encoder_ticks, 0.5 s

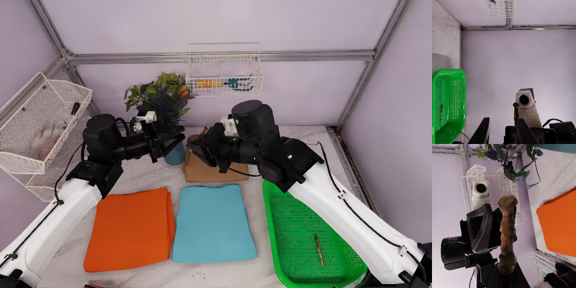R joints 42 91 102 -35 -22 81, 304 54 393, 38 84 -38, -17 -34 -93, 7. L joints -12 78 70 4 53 -85, 363 97 377, 43 -90 -6, 2 -6 100, 26. Camera -51 -23 807, 66 4 -75, 2 -100 -3
2523,3083,3213,1650,1802,2971,7,1913,2938,2845,2088,2649,1077,26

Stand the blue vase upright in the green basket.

2450,3009,3154,1483,1750,2830,0,2011,2934,2921,1858,2730,1367,34
